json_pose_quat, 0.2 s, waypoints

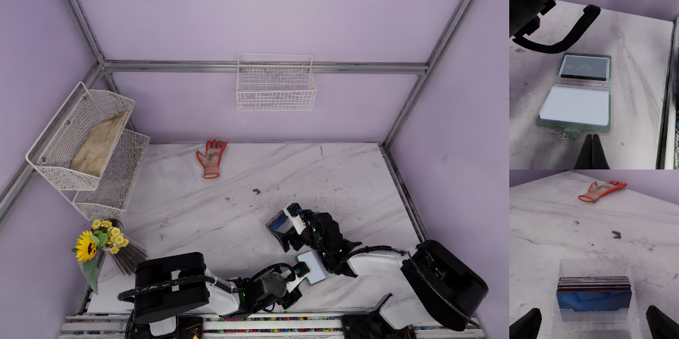R 296 -52 86, 65 60 -47, 68 -73 0, 95. L 126 -87 53, 41 -78 -47, -89 -46 0, 0. Camera -114 67 889, 63 -2 -78, -1 -100 1
{"right": {"position": [0.296, -0.052, 0.086], "rotation": [0.187, -0.798, -0.314, -0.480], "gripper": 0.095}, "left": {"position": [0.126, -0.087, 0.053], "rotation": [0.266, 0.734, -0.444, 0.440], "gripper": 0.000}}

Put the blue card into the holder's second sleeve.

{"right": {"position": [0.296, -0.052, 0.083], "rotation": [0.186, -0.799, -0.316, -0.477], "gripper": 0.096}}
